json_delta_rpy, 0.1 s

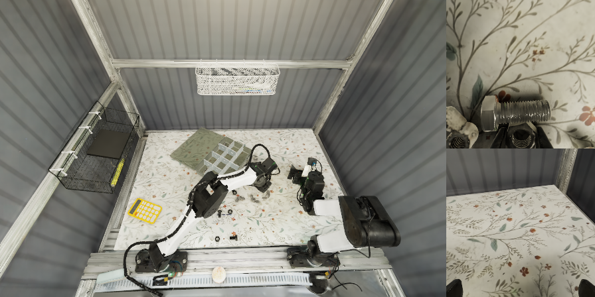R 368 -343 118, 93 -20 -29, -22 -98 -1, 94. L 337 -152 14, 25 -31 -92, -77 -64 0, 25. Camera -118 68 880, 63 -2 -77, -3 -100 0

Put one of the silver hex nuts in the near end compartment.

{"left": {"position": {"x": -2.1, "y": 3.1, "z": 10.6}, "rotation": {"roll": 0.1, "pitch": 0.2, "yaw": 0.0}, "grip": 0.00}}
